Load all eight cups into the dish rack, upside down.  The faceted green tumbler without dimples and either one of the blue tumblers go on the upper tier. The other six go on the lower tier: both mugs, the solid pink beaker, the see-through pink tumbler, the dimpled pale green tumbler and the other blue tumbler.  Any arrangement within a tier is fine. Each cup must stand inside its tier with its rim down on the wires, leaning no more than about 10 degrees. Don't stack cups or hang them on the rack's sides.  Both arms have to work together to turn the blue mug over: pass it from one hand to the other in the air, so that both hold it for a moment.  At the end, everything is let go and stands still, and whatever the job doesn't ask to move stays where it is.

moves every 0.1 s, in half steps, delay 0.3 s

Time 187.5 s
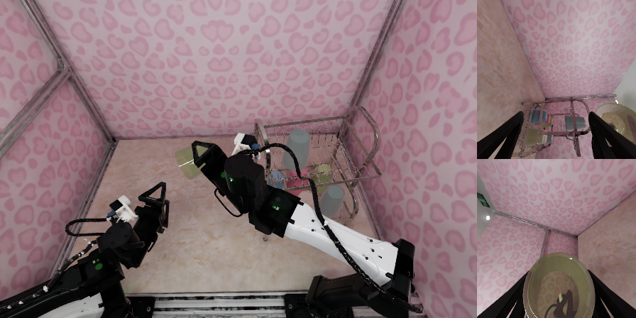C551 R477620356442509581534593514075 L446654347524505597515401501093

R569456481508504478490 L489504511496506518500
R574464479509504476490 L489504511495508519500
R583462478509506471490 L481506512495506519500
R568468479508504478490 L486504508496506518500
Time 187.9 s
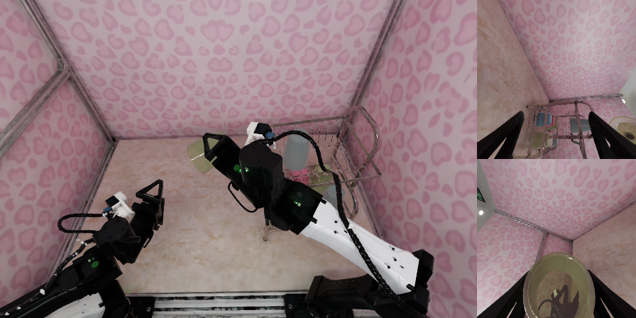C551 R486612354445512583544588517075 L442654349524507597521402502093

R570468477508502478490 L488506504496506518500
R575476477507504475490 L485506505496506518500
R583478478506504472490 L478504509496504518500
R567480476506502479490 L483502504496506516500
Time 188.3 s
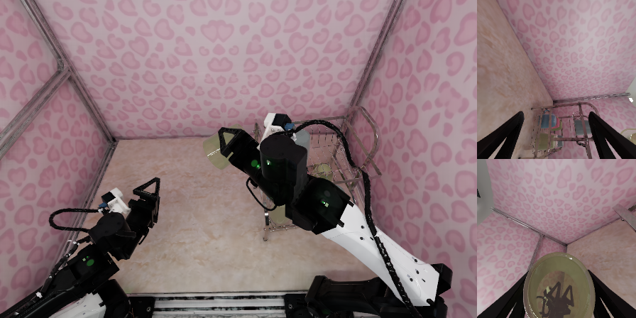C551 R496605352449513585554582519075 L439655351523510597527404503093

R570484477507502477490 L486502503496508516500
R572492478506502472490 L484502503496508518500
R584494482508506469490 L480502503497506518500
R563494481507502477490 L487500501497506514500
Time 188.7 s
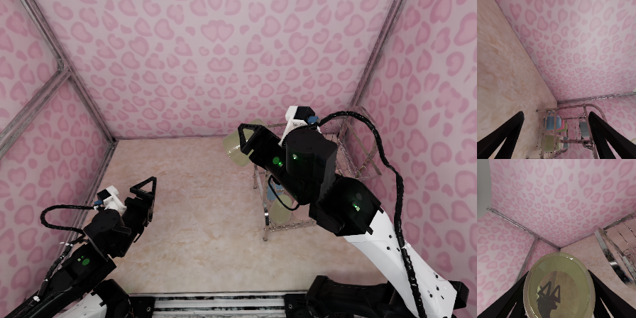C551 R508601350454515587563575520075 L435655352522513597532405505093

R564500483506502472490 L485502501496506516500
R568508489506504468490 L478500500496506518500
R566512495504506467490 L476498502497506518500
R567518497505506463490 L475498499497506518500
